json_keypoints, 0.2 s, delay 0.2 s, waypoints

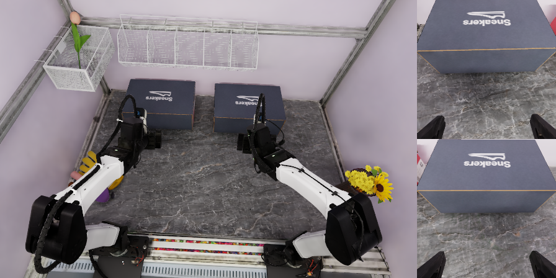R 387 -159 173, 80 0 -60, 1 -100 1, 91. L 383 256 167, 80 1 -60, 1 -100 0, 92. Camera -118 4 908, 55 1 -83, 5 -100 2
{"right": {"points": [290.4, -159.5, 245.0, 386.2, -103.8, 172.9, 387.0, -215.1, 173.7]}, "left": {"points": [286.8, 255.0, 239.2, 383.4, 199.9, 167.5, 382.6, 311.4, 167.5]}}

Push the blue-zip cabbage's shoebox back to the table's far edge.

{"right": {"points": [290.0, -159.8, 244.4, 386.1, -103.4, 173.0, 387.2, -215.0, 173.6]}, "left": {"points": [288.1, 253.5, 243.0, 386.0, 199.2, 172.4, 384.1, 310.8, 172.2]}}
